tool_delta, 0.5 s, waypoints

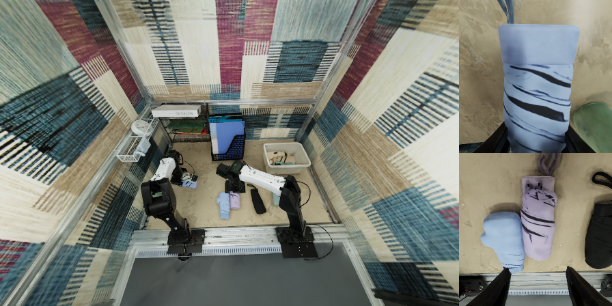R 25 768 323, 1 100 -1, 100 -1 2, 66. L -315 795 405, 0 100 -1, -16 -1 -99, 48. Camera 889, -1 78 63, 100 1 0

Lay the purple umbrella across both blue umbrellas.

R517502544500500501506 L500500500500500500486
